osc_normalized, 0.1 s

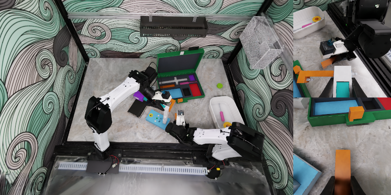R 212 -127 38, 78 1 -62, 3 -100 2, 24. L 219 -24 212, -38 -69 -62, -88 47 1, 24. Camera -159 45 956, 50 3 -86, 3 -100 -1

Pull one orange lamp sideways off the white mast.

[-0.002, 0.000, -0.018, -0.002, 0.003, 0.003, 0.76, 0.000, 0.000, 0.000, 0.000, 0.000, 0.000, 0.76]
